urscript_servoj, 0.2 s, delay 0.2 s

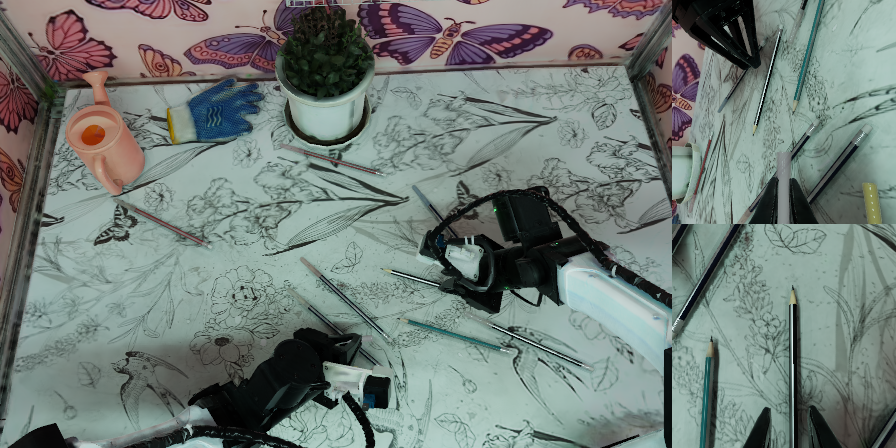R joints 15 95 51 -25 -27 -50, 306 -140 49, 19 53 -83, 94 -34 0, 26. L joints -56 80 21 27 -4 54, 210 14 70, 53 -66 -53, -72 -1 -70, 8. Camera 21 38 893, 42 -1 -91, -5 -100 -1
servoj([0.2701, 1.6499, 0.8861, -0.4381, -0.4662, -0.8675]) # right
rq_move(187) # right
servoj([-0.9718, 1.4009, 0.3679, 0.4747, -0.0701, 0.9472]) # left
rq_move(233) # left

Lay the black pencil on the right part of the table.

servoj([0.2602, 1.6700, 0.9251, -0.4660, -0.4918, -0.8973]) # right
rq_move(186) # right
rq_move(255) # left
